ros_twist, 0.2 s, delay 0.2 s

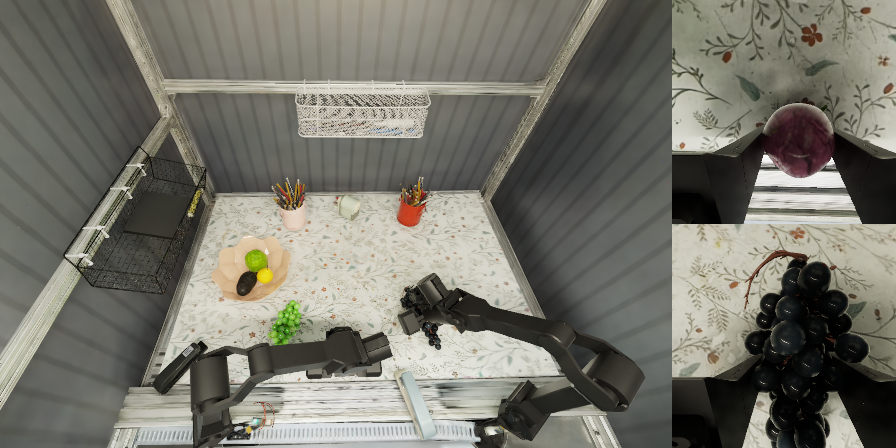R 278 -186 19, 40 17 -90, 40 -92 0, 53. L 126 54 24, 15 1 -99, 1 -100 -1, 50. Camera -68 75 882, 63 -1 -78, -2 -100 0

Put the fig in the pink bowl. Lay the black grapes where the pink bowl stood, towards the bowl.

right_twist: {linear: {x: 0.002, y: 0.005, z: 0.128}, angular: {x: 0.00, y: 0.00, z: 0.00}}
right_gripper: {position: 0.047}
left_twist: {linear: {x: 0.146, y: 0.152, z: 0.148}, angular: {x: 0.02, y: -0.08, z: 0.39}}
left_gripper: {position: 0.045}
